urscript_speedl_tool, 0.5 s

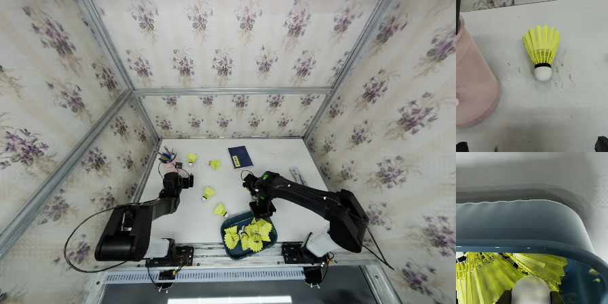R 152 708 195, -3 95 -31, 97 9 21, 24. L -255 713 433, -4 47 88, 100 9 -1, 89. Camera 791, 1 76 65, 100 -1 0

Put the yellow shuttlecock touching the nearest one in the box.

speedl(in_tool([-0.001, 0.000, 0.000, 0.00, 0.01, 0.00]), a=5) # right
rq_move(214) # right
speedl(in_tool([0.000, 0.000, 0.000, 0.00, 0.00, 0.00]), a=5) # left
rq_move(0) # left
